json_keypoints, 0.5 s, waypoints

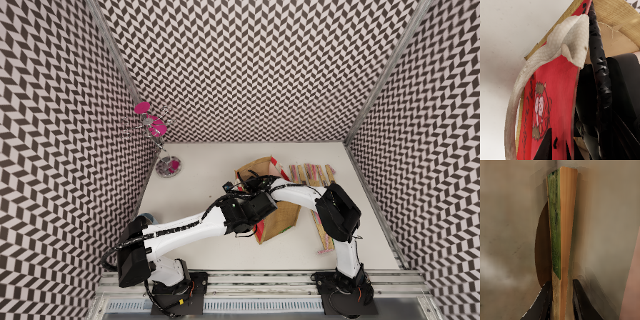R 310 -89 48, 32 -36 -87, 37 -80 47, 21. L 237 44 193, 69 -10 -71, 42 -75 52, 12. Camera -114 70 872, 64 1 -77, 0 -100 -1
{"right": {"points": [270.9, -45.3, 153.4, 302.0, -72.5, 38.9, 317.2, -105.2, 58.1]}, "left": {"points": [153.3, 56.3, 278.5, 243.3, 32.3, 201.3, 229.9, 56.1, 184.8]}}

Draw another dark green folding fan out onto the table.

{"right": {"points": [270.1, -45.6, 155.5, 302.0, -73.1, 41.3, 316.9, -105.1, 60.3]}, "left": {"points": [152.6, 56.3, 278.5, 239.8, 36.7, 197.8, 231.3, 51.6, 187.5]}}
